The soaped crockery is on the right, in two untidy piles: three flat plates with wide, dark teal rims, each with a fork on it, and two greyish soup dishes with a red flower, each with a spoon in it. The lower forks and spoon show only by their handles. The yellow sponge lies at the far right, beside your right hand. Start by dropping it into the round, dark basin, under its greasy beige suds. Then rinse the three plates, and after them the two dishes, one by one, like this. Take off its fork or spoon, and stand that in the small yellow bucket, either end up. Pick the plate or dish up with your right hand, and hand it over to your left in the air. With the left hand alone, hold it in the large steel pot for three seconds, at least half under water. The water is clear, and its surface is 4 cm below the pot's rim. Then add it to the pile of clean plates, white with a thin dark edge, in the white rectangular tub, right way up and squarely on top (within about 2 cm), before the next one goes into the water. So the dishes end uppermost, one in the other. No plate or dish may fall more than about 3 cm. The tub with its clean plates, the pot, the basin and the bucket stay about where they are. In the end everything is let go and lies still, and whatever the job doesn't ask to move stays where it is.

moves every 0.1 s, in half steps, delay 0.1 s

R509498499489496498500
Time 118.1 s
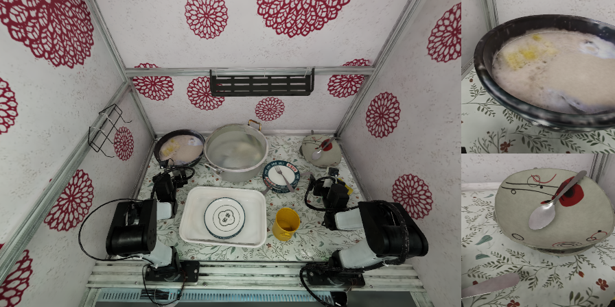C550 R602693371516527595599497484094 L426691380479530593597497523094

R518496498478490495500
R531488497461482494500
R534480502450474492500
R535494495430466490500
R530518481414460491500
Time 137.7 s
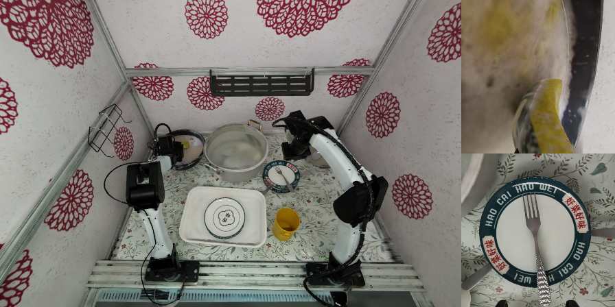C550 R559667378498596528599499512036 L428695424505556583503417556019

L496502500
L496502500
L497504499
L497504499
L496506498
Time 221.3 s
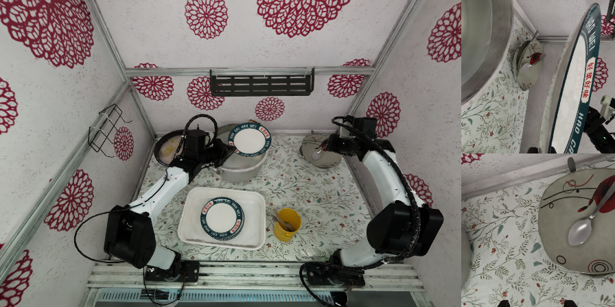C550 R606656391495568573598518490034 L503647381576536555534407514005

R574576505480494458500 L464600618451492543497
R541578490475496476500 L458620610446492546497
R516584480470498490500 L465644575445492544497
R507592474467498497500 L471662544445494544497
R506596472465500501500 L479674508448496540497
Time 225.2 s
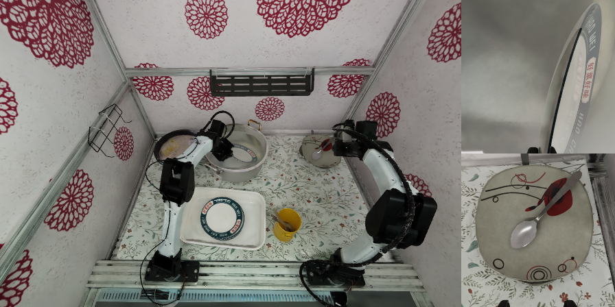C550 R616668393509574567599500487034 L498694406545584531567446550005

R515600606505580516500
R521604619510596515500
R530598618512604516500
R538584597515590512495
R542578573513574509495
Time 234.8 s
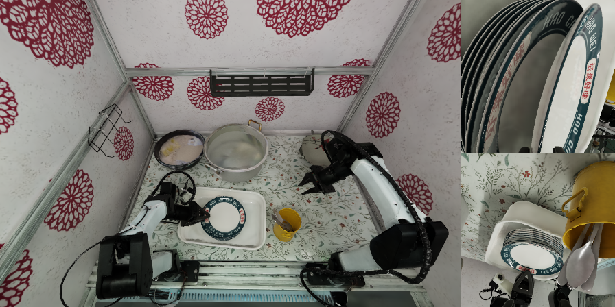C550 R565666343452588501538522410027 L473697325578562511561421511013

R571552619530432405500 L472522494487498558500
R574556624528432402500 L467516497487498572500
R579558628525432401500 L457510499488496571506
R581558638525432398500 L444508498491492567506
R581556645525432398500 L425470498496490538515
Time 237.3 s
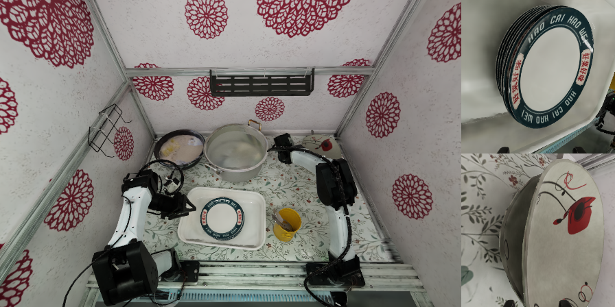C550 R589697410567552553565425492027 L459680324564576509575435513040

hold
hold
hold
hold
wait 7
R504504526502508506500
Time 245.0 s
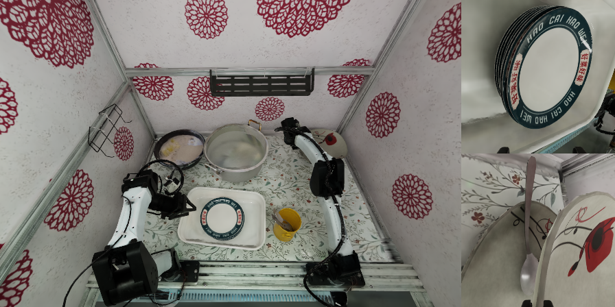C550 R599687425571555544567428482005 L459680324565576510575435513040

R512494497502506492496
R506518498
R504522500
R503524501
R503524501
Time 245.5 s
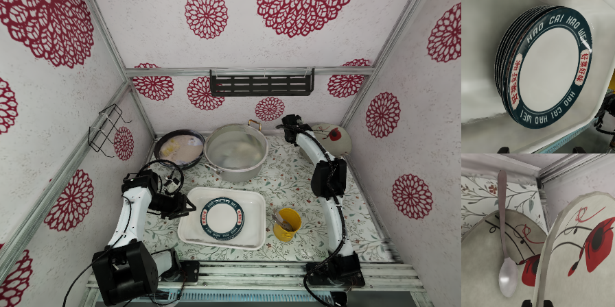C550 R600683424574551544564426479005 L459680324565576510575435513040

R487510487496488500496
R471498476496476500496
R437464450494450502496
R404406445504428507496
R376360446513410513496
R362342455519402514496
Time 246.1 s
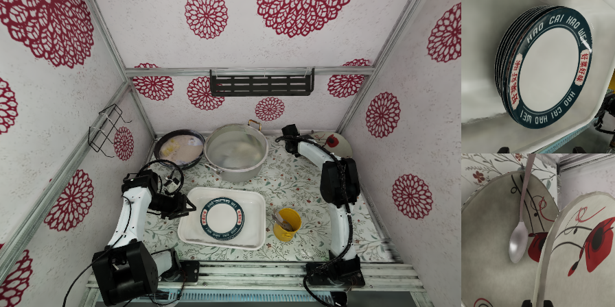C550 R593683408564555553563423505005 L459680324565576510575435513040

R357358461516398514496
R356390459509394511496
R350422462505390508496
R345434466505386508496
R340436472508384509496 L514482526500494500500
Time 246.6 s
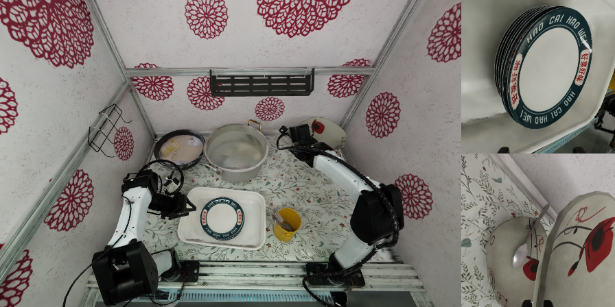C550 R574661395527556578553423537005 L459680324565576510575435513040

R335426475515382512496 L529464553501488497500
R333422476519380514496 L550434594502478496500
R332420471522378517496 L560414628505468492500
R331424470523376518496 L569404646504460491500
R332422467523376518496 L568402651502454489500
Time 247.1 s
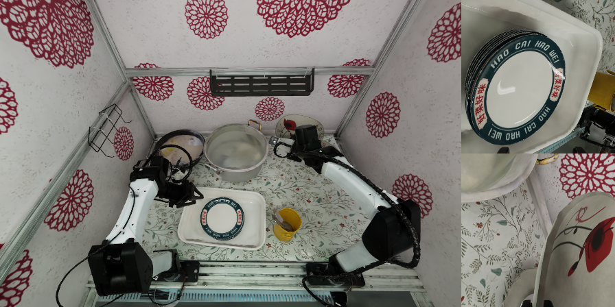C550 R555658388484560578523425562005 L469669338565575515573434517040

R340430462519378519496 L567402654501452490500
R349434461516380518496 L564404656502450492500
R354442465513382520496 L564404656502450492500
R358454463510384520496 L562406657502450492500
R374466462505396518496 L552418638503454493500
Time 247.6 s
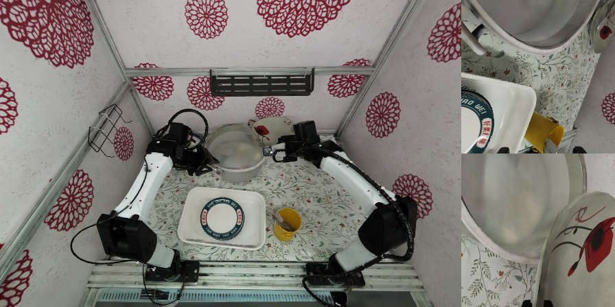C550 R539658382450566556484430569005 L485650365564571530563429532040

R389472459501408521496 L541432621504458495500
R411462464503430524496 L519462578502468499500
R424452470506446532496 L503480550502478499500
R430442476506456536496 L495496529501484502500
R430436483509462540496 L493498523502490503500
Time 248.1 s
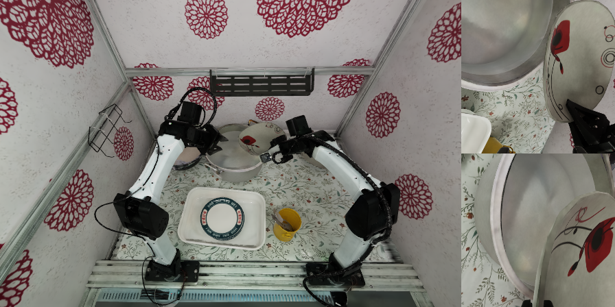C550 R535662379445574538462437568005 L491642377561569539556428541040

R429434488510464541496 L495498522504492502500
R427434490511466543496 L497496521504494502500
R429438488508466542496 L497498518504496502500
R435444487507468541496 L500496514
R442450487506472536496 L499496510
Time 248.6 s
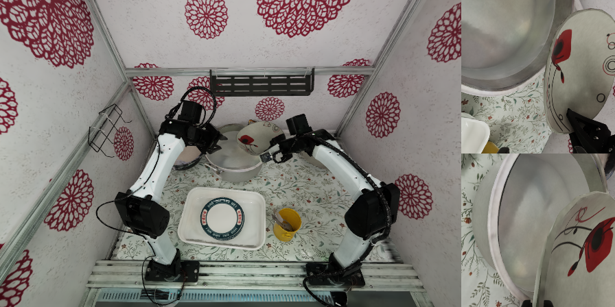C550 R533659379440571537462434565005 L490642379559570540555429543040

R450458485504474533496 L500496504
R458464482501476528496 L502496503
R464472480499480524496
R472480478497482518496
R478486481495486515496
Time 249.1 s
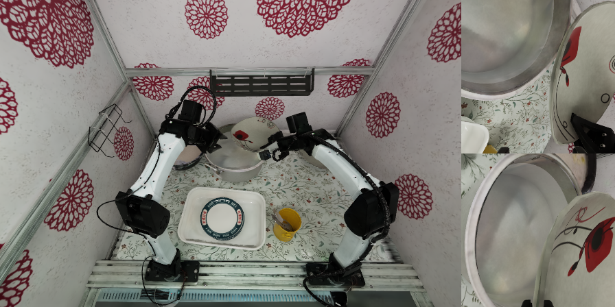C550 R528655380432563536464428559005 L490642380559570542555428542040

R484492482495488510496
R488496484495492508496
R492498488496494505496
R496500490
R498502494
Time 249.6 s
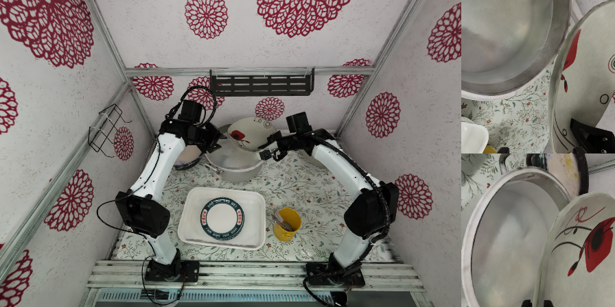C550 R526654378427560532465427559005 L490642380559569542555428542040

R501504497
R502504499
R502504499
R502504499 L524506504503500498500
R502504499 L547512510506500498500
R502504499 L550522515
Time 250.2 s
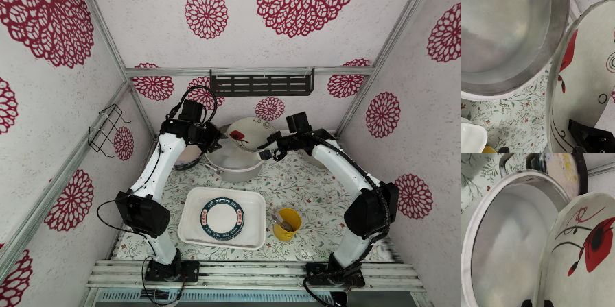C550 R526654378427560532465427558005 L494642380560568542555427540040

R502504499 L537530521
R502504499 L526542533500494500500
R502504499 L525552539498494501500
R502504499 L525550536498494501500
R502504499 L525544529
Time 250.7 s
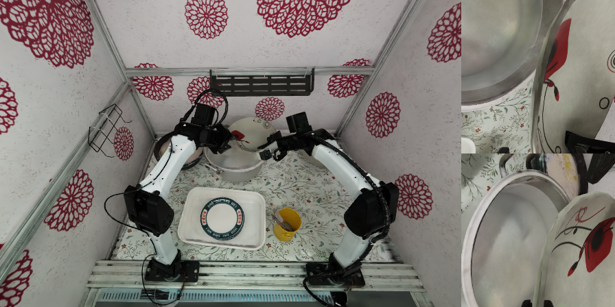C550 R526654378427560532465427558005 L501648385560568543556426539040

R502504499 L516528518
R502504499 L505516511
R502504499 L498512508
R502504499 L496514505
R501504497 L495514503
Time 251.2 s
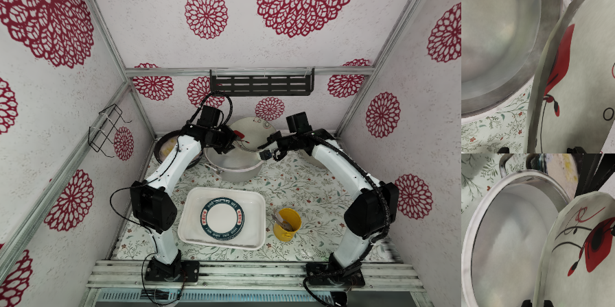C550 R526654378427560532465427558005 L504649386560567544555426538040

R502504499 L495516503
R502504499 L496514500
L497510502
L498506501
hold
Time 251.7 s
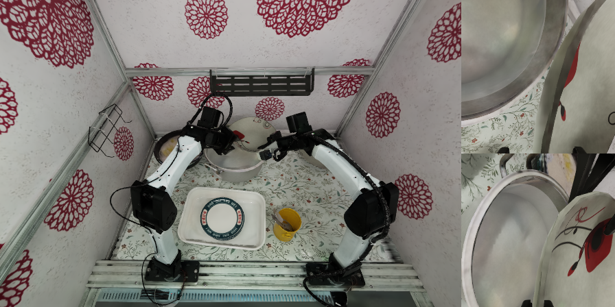C550 R526654378427560532465427559005 L504651387559568544555427540040

hold
hold
L500500500500500500461
L500500500500500500461
L500500500500500500483
L503494501
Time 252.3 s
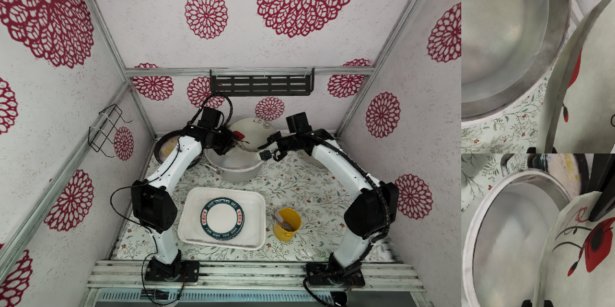C550 R526654378427561532465427559005 L503652387558569543556427540005

L503494501
L503494501
R505524492488502496496 L508464505511502491496
R511550484476506492496 L514434510522504486496
R515566479469506489530 L517414513529506482496
R519580474463508486530 L521396515534508479496
R518582472461508484521 L521396515534508479496
R522586472460510483500 L522394517537508479496
R545564462460510483500 L524392515537508479496
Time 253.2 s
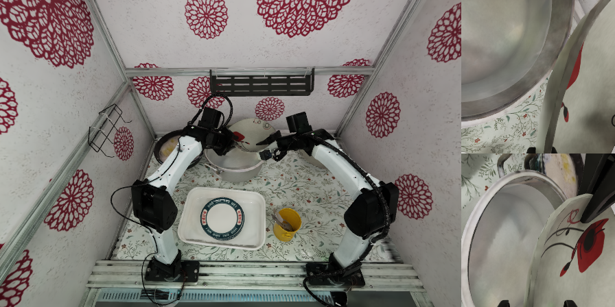C550 R526653378426559532465426557034 L503653386558569543556428541005

R570544453461510484500 L524392515537508479496
R610536449454528491500 L521392515537508479496
R641526450451546501500 L521392515537508479496
R650554459440568510500 L521394515537508479496
R638588471429582519500 L520396516535508480496
R626614489425590527500 L517404515533506481496
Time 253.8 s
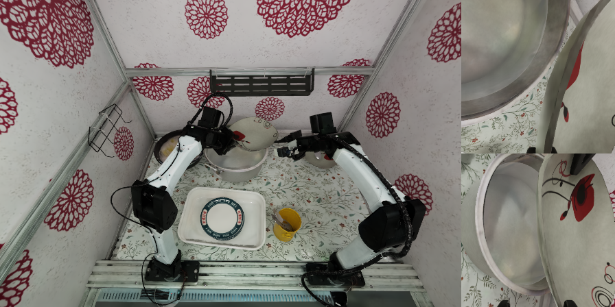C550 R547649375430556544486429569034 L505650387560566544554425538005

R624620502426598528500 L512420511528504485496
R630610510430602528500 L510442508522502490496
R631600512433606529500 L505468508515500493496
R633598512436608529500 L502490511508500497496
R636604508435608532500 L499506510
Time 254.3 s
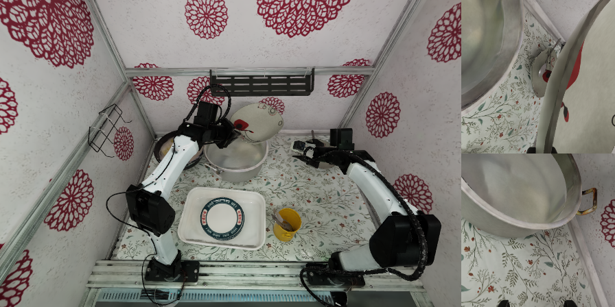C550 R567658379446556563540451577034 L506638388567555550549417526005

R639608506435610532500 L485534517492498510496
R641608502435610532500 L471556528485498517496
R642594507440608533500 L449586547474496526496
R643590513445608533500 L428624562462494534496
R648588520448608533500 L419660563452492540496
